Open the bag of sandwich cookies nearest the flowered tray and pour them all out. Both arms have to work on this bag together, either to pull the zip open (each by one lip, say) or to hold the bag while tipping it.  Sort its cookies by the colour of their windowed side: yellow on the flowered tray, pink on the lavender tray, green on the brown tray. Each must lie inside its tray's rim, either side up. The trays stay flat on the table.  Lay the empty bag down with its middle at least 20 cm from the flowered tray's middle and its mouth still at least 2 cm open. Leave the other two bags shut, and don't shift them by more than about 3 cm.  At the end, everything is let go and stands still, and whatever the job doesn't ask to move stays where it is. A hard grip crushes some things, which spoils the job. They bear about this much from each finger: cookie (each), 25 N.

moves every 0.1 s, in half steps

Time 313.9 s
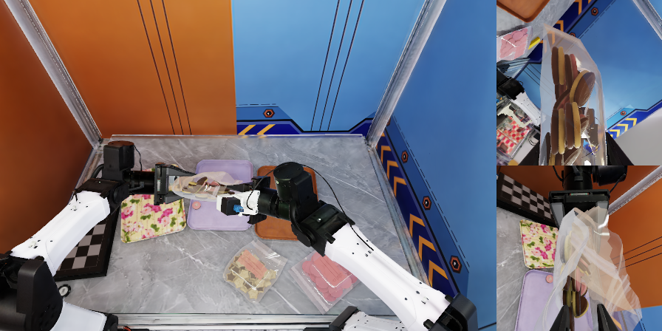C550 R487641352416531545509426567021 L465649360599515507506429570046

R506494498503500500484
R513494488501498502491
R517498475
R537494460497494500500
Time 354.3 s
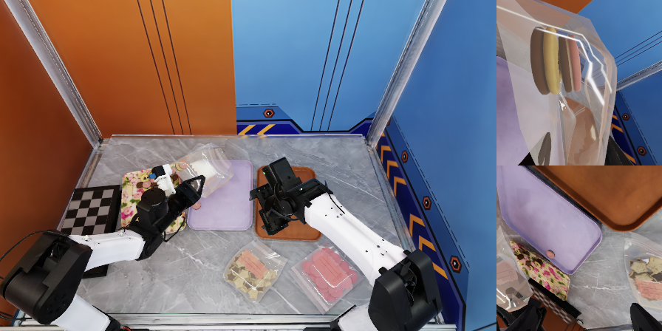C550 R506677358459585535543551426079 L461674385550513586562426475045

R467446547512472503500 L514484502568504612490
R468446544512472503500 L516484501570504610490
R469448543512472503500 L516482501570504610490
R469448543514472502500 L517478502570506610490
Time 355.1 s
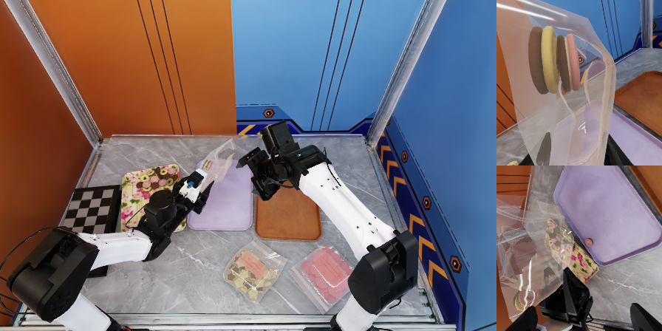C550 R498657374447575541554566448079 L467670384548508587578540453045

R473446545520468503500 L516482501556504585490
R477450539521470502500 L511480502543502565490
R480466530516474501500 L506486501526500538490
R483478520510478500500 L506490501516500521490
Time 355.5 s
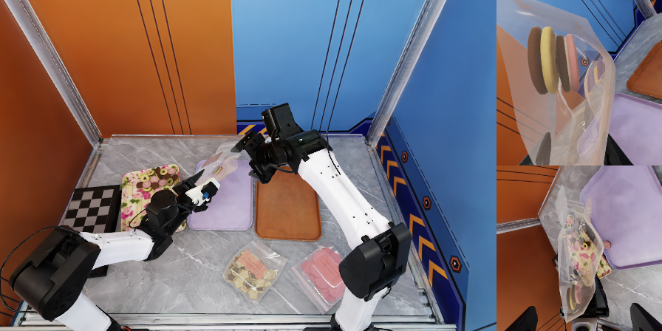C550 R495649380442569543558572462079 L469669384549506587559571462045

R487494512504484499500 L504492499507500510490
R490502507502490499500 L504492499
R492508506500492500500 L504492499
R492508506498494501500 L504492499
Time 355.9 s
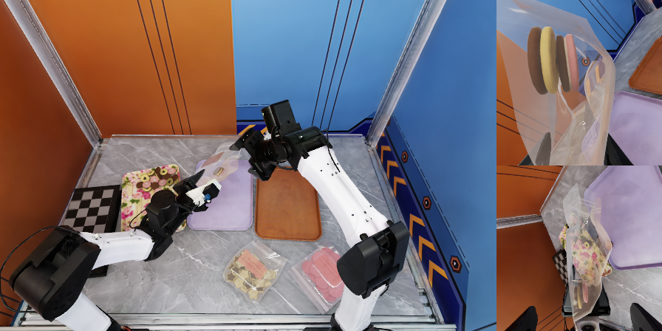C550 R495647380441569542560573466079 L469668384549506587556575464045

R492508506498494501500 L504492499
R492508506 L502496499
R495506506
R496502505
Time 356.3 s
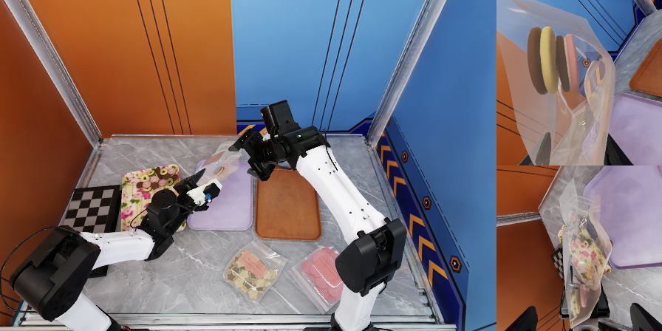C550 R494649381440569540560572466079 L470668384549505587556575464045

R498496501
R498494501
R500498500
hold
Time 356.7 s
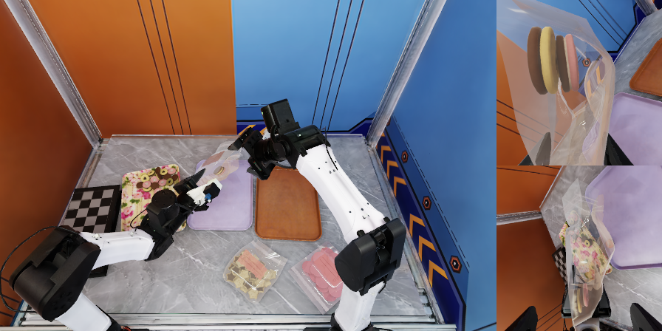C550 R494648381439568540560573467079 L470668384548506587556575464045

hold
hold
hold
hold
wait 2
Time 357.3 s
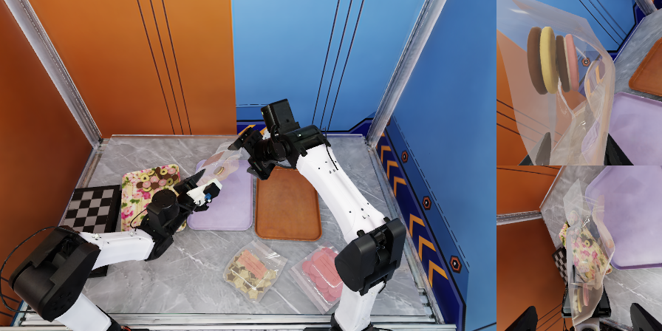C550 R494648381439568540560573467079 L469668384548506587556574464045

hold
hold
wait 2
L500500500500500500509
hold
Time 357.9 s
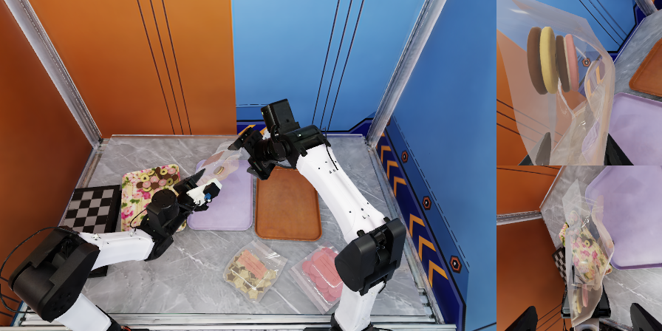C550 R494648381439568540560573467079 L469668384548506587557574464046

hold
hold
hold
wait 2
R499502506500500500460
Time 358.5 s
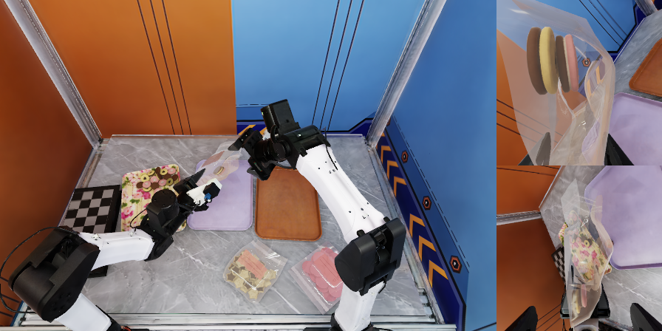C550 R494649381439569540560573467071 L469668384548506587557574464046

R501502512500500500460
R500506527500498500460
R500508540498498501460
R498504551500496503468
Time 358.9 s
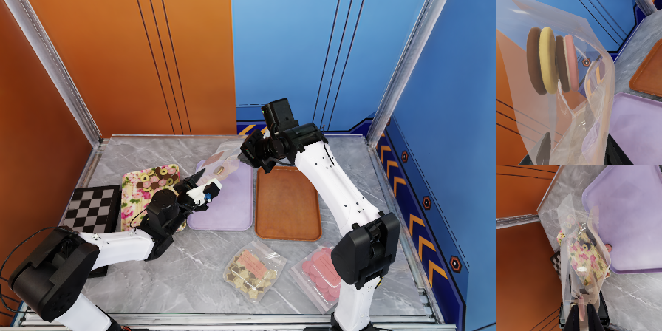C550 R495651386440570539560572465004 L469668384548506587557574464046

R497500550500494503492
R497498547501492504500
R495500544501492504500
R496502535500492503500
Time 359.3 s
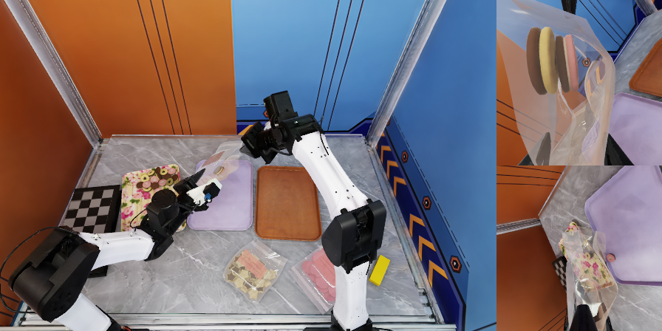C550 R495653395439569539560572465000 L469668384548506587557574464046

R494500529500492503500
R490498517500494503500
R488498507501494502500
R483502500
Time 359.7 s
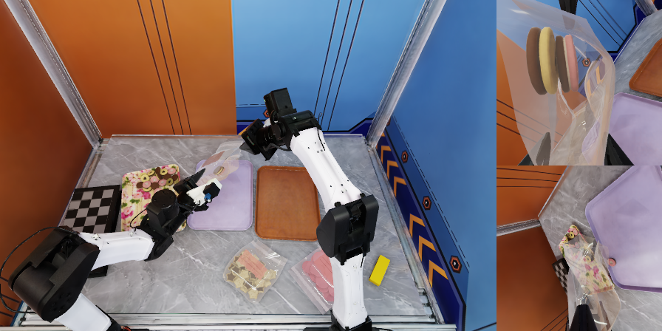C550 R495655398438569537560572465000 L469668384548506587557574464046

R476504501
R476506501
R476508505
R475512506501496504500 L500500500504502502500
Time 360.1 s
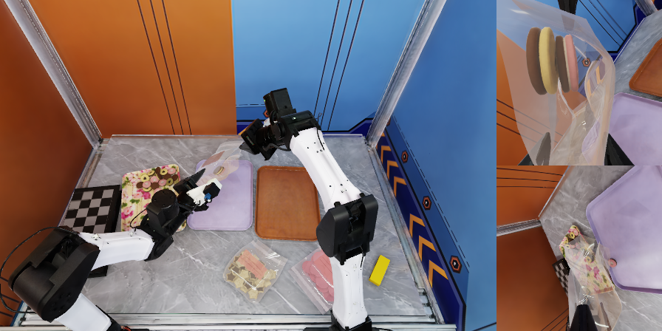C550 R495655399438569538560573466000 L469668384548506587557574464046

R473518507503494508500 L500500500507504502500
R474522509504492512500 L500500500514508505500
R476520511505490516500 L499500498520512507500
R476504511509490523500 L505502496526518511500
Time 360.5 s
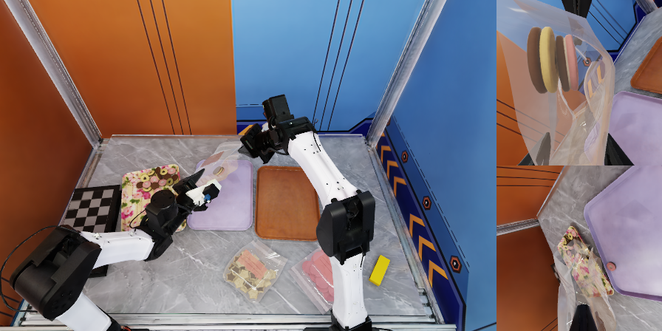C550 R493661401436567536558574466000 L468669384549505587554576465046

R476496511511488529500 L510494493531524512500
R474492512513488530500 L514486489534530512500
R473480510515486534500 L519478486537534513500
R470470513518486534500 L522478483535536514500
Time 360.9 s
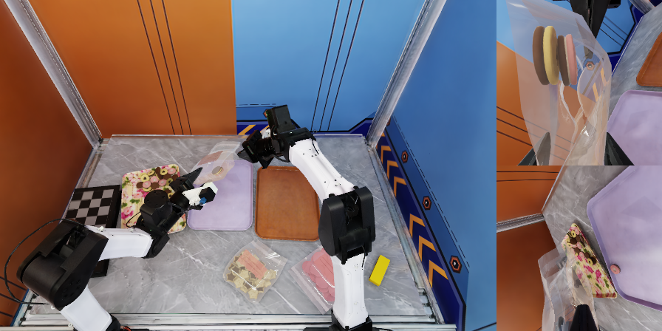C550 R492669403428560534551580468000 L467668386555498583547583470046

R470468513519488536500 L524488482532538516500
R471464514519488536500 L521504484526536518500
R471464514518490534500 L520514487523534521500
R474458515518490531500 L520516487519532518500
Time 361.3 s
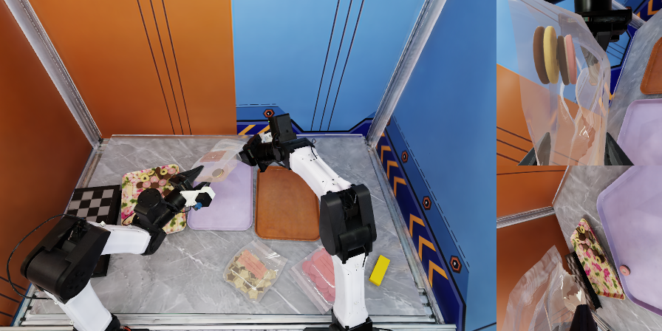C550 R489671404420550533542586471000 L468666385565492576539589476046

R475460513517492527500 L522516486513530518500
R478462511514492522500 L520520487508524514500
R482466506512494516500 L522524489504520512500
R482470503508494511500 L520530490500516510500
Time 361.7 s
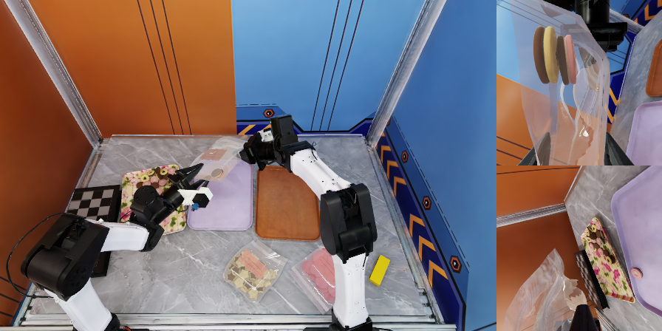C550 R488669406416543534536590475000 L468663385569489571535591480046

R484476502507494510500 L519534488497514510500
R486478501506494508500 L517538490494514509500
R487478502508496507500 L517538490494514509500
R488482501506496505500 L517538490493514508500
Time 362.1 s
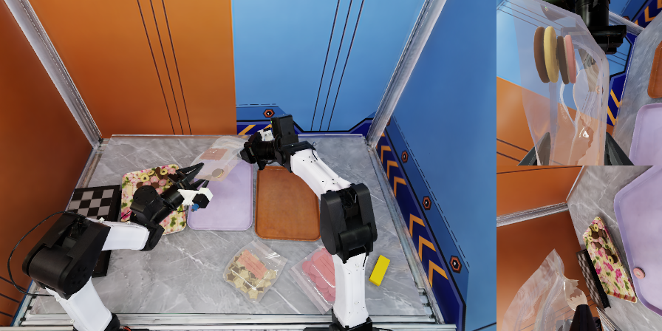C550 R488669406415541533535591475000 L468663385570487570535592482046

R490482503506498505500 L517538490490512507500
R491482502505498504500 L514536489490510507500
R492482499505498504500 L513532490490508507500
R492482499505496504500 L511532492489508506500
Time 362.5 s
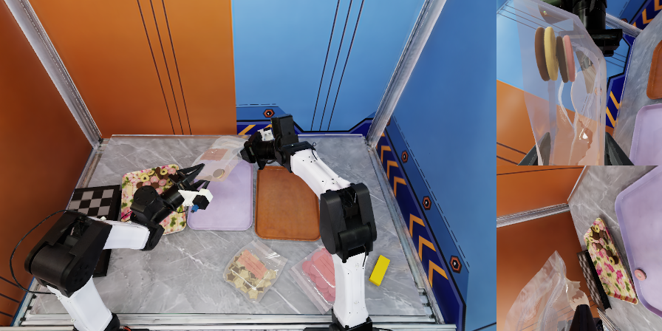C550 R488669406415541534534591476000 L468663385571487569534592482046

R492484499505498504500 L511528492489506506500
R493484498505498504500 L510528493489506506500
R493484498 L510526493491506504500
R493486498 L510526493491504504500
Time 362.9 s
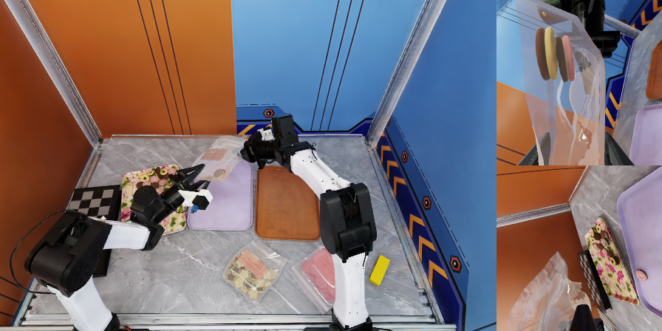C550 R488668407415540534533591477000 L468663384572487568534592482046

R495488496 L508526494491504504509
R495490496 L508526497491504504500
R494490495 L506524498491502504500
R495494494 L503520500492500503500
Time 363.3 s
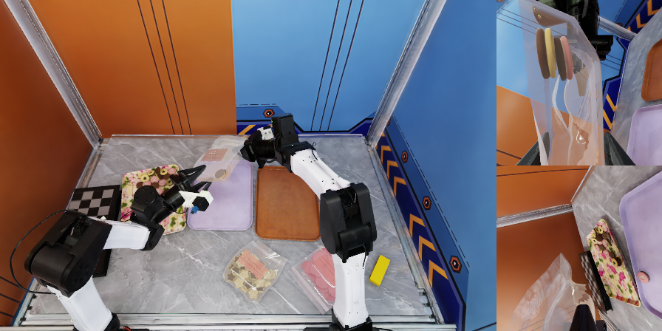C550 R488668407415539535533592478000 L469664384574489567532593480048

R495494494 L501518502494498502500
R495494494 L501516502494498502500
R495494494 L501516502494498502500
R495494494 L501516502494498502500
R495494494 L501516502494498502500
R495494494 L501516502494498502500
R495494494 L501516502494498502500
R495496494 L500514503494498502500
R495496494 L500514503494498502509
R495496494 L500514503494498502500
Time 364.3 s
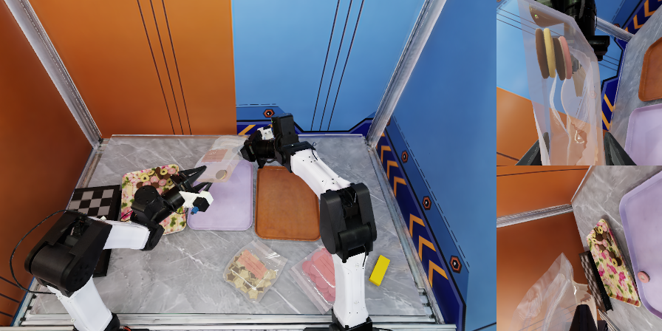C550 R488668407415539535533592478000 L470666383575491566531592478049

R496496495 L500512503
R499496496 L496504505500494500500
R499496496 L495500506502494499500
R500496497 L493496508502492499500
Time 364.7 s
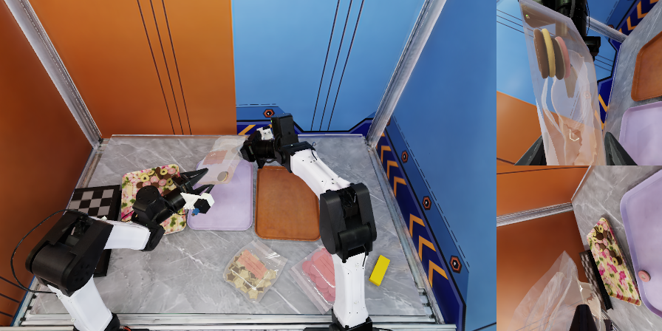C550 R488667407414539534533592478000 L471668383576493565530592475050

R500496497 L492494506503492498509
L492490506503492498500
L492486509503492498500
R509508506 L485472514508492494500
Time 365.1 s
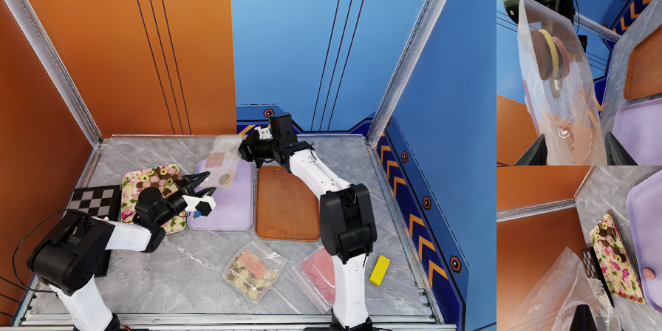C550 R486665406413537533532593480000 L472671382576496564528592473051

R510512507 L485472514508492494500
R512514509496504495500 L485470514508492494500
R512514509496504495500 L487472512508492494500
R510514507496504495500 L487474512508492494500
R510514507496504495500 L488474511508494494500
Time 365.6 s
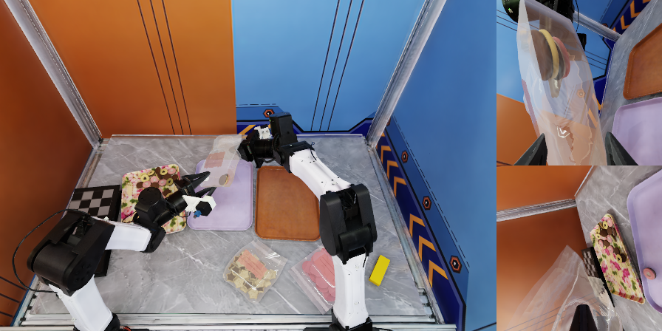C550 R486665406413537533532593480000 L471671382576497565528592472051

R510514507496504495500 L489474508508494494500
R510512507 L494474505509496496500
R510512507 L496474505509498496500
R510512507 L497474502509498496500
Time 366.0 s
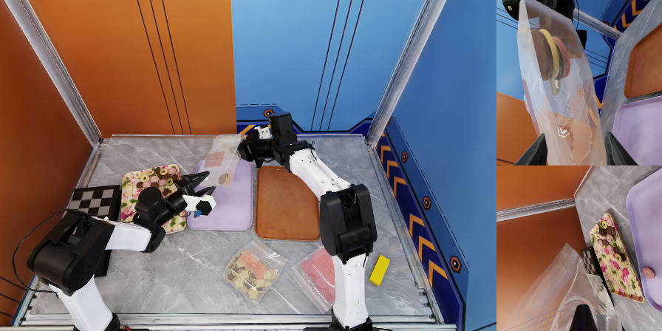C550 R486665405413538533532592480000 L471671383575496566528592473050

R509514508 L498476501508500497500
R509512508 L498478501508500497500
R508512507 L500480500508500497500
R505510506 L499484498505500496500
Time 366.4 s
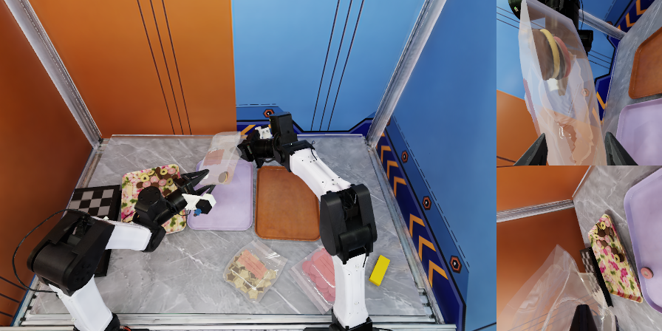C550 R486665405414539533533592479000 L471669383575494566530592475050

R502510503 L500488497
R501510504 L500494497
R500508503 L500496497
R500508503 L500496497
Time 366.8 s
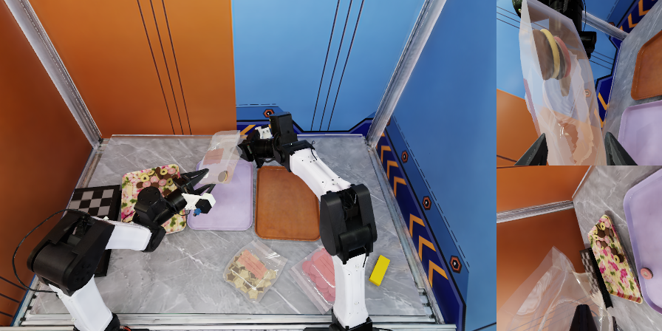C550 R487666406414539533533592479000 L471668383574493566530592476050

R500508503
R501508502
R500508503
R503506500
R509504498
R518500494
R528494491
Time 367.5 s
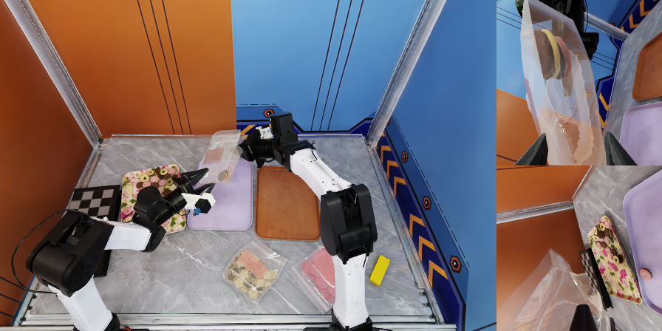C550 R487666406414539534533592479000 L471667383574492566531592476050

R538490484 L500504500
R542484476 L500504500
R542476469 L500504500
R540464463 L500504500
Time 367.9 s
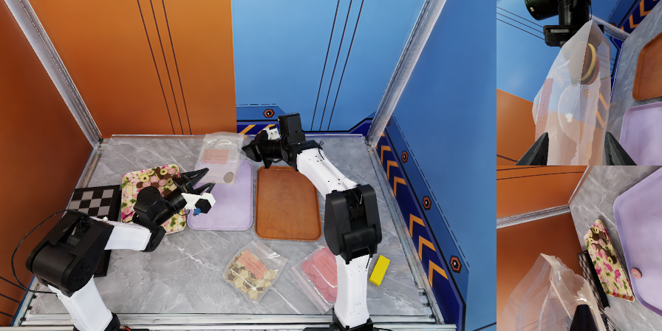C550 R494667406415540535534591477000 L471667383574492566531592476049

R549454459502494503500
R560452453502494503500
R570452450501494504500
R575454447500494503500
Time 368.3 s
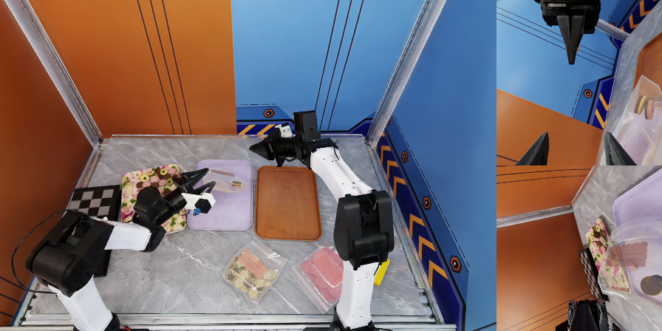C550 R504661403415539536533592478000 L471667383574492566531592476049

R559462451500494503500
R541472455497494502500
R517484460497492502500
R505492466497492502500
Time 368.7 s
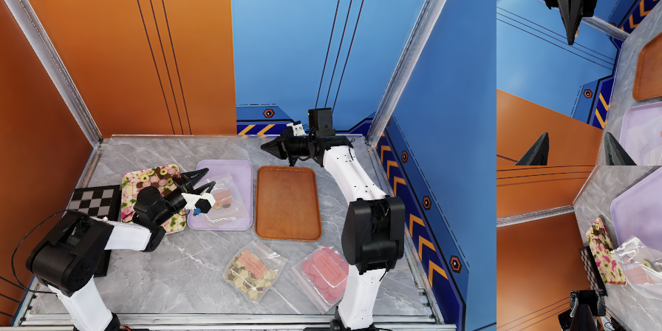C550 R510657400415539535533592479000 L471667383574492566531592476049

R501492472497494502500
R501490474
R501488477
R501488477
